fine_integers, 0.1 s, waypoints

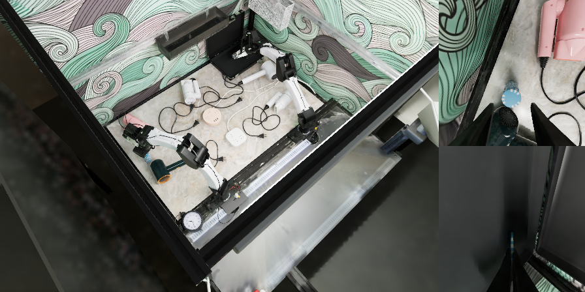R 664 -422 35, 68 -5 -73, 73 -5 68, 3. L 420 482 107, 30 12 -95, 39 -92 0, 56. Camera -303 601 1401, 34 -30 -89, -64 -77 1
66412,-42153,3465,18384,17053,6722,265,42021,48163,10700,-29786,-6039,-4931,5580

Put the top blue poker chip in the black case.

66498,-42097,3924,18307,16965,6849,0,42039,48226,10829,-29721,-6108,-5008,5614
